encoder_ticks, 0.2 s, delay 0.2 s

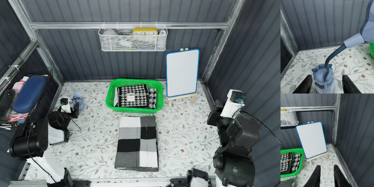R joints -20 36 71 -44 -5 -1, 205 -359 432, 96 -24 -16, -25 -97 0, 22. L joints 13 104 29 68 18 8, 439 354 132, 99 -7 -10, -8 -99 -9, 49. Camera -122 -53 895, 64 -1 -77, -2 -100 -1
1820,2461,2860,1547,1994,2038,22,2198,3228,2376,2827,2248,2141,49

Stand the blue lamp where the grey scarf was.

1820,2461,2860,1546,1994,2038,22,2184,3258,2427,2815,2229,2139,49
